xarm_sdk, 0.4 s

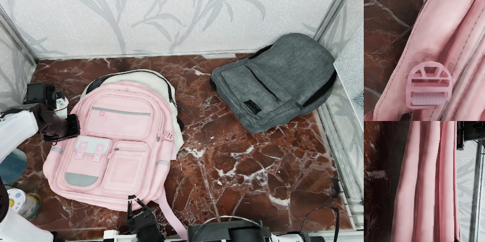R 142 115 65, 89 43 -13, 11 7 99, 42. L 374 330 56, 30 -2 -95, 18 -98 8, 22. Camera -7 -26 789, 48 0 -87, -4 -100 -2
right.set_servo_cartesian([142.0, 114.5, 64.9, 97.3, 0.7, 115.9])
right.set_gripper_position(382)
left.set_servo_cartesian([373.6, 330.4, 56.3, 175.1, -16.9, 11.8])
left.set_gripper_position(200)

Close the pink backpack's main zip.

right.set_servo_cartesian([142.0, 114.6, 64.7, 97.4, 0.8, 115.9])
right.set_gripper_position(5)
left.set_servo_cartesian([391.4, 335.3, 63.2, 176.0, -23.9, 13.6])
left.set_gripper_position(199)
